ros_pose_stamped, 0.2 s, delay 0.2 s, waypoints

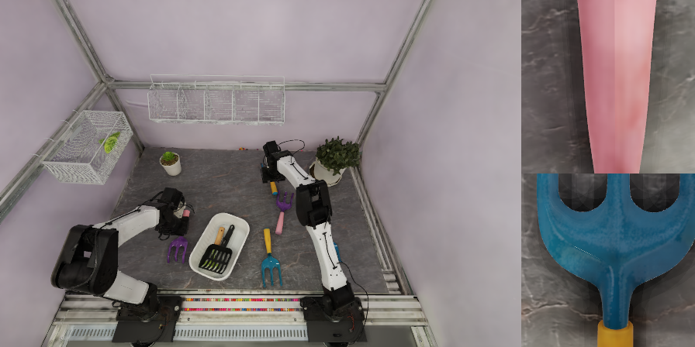R 538 -113 33, 33 7 -94, 17 -98 -2, 55. L 271 258 31, 19 -4 -98, -3 -100 3, 18. Camera -120 -46 889, 63 -2 -78, 0 -100 2
right_pose: {position: {x: 0.5376, y: -0.1128, z: 0.0332}, orientation: {x: -0.981, y: -0.084, z: -0.172, w: 0.023}}
right_gripper: {position: 0.0551}
left_pose: {position: {x: 0.2707, y: 0.2581, z: 0.0305}, orientation: {x: 0.995, y: -0.012, z: 0.096, w: 0.018}}
left_gripper: {position: 0.0182}

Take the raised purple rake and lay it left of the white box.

right_pose: {position: {x: 0.5375, y: -0.1196, z: 0.0187}, orientation: {x: -0.983, y: -0.080, z: -0.165, w: 0.013}}
right_gripper: {position: 0.0562}
left_pose: {position: {x: 0.2620, y: 0.2625, z: 0.0170}, orientation: {x: 0.997, y: -0.002, z: 0.082, w: 0.003}}
left_gripper: {position: 0.0000}
